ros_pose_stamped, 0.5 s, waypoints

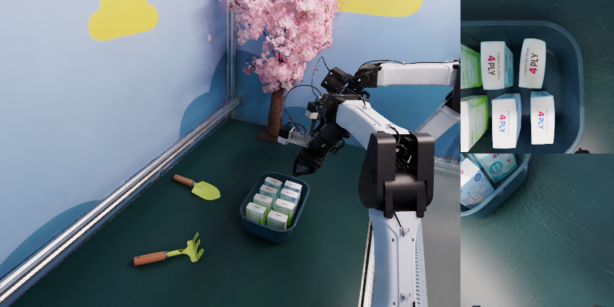R 268 -263 164, 39 40 -83, 70 -71 -1, 68. L 283 -82 151, 46 -3 -89, -1 -100 3, 53. Camera 157 611 651, 38 -74 -56, -89 -46 0
right_pose: {position: {x: 0.2683, y: -0.2626, z: 0.1645}, orientation: {x: -0.886, y: -0.363, z: -0.266, w: 0.115}}
right_gripper: {position: 0.0683}
left_pose: {position: {x: 0.2834, y: -0.0825, z: 0.1507}, orientation: {x: 0.972, y: 0.000, z: 0.235, w: 0.015}}
left_gripper: {position: 0.0529}

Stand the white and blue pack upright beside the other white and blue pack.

right_pose: {position: {x: 0.2677, y: -0.2625, z: 0.1634}, orientation: {x: -0.886, y: -0.362, z: -0.267, w: 0.115}}
right_gripper: {position: 0.0685}
left_pose: {position: {x: 0.2529, y: 0.0097, z: 0.1994}, orientation: {x: 0.963, y: 0.000, z: 0.269, w: -0.004}}
left_gripper: {position: 0.0943}
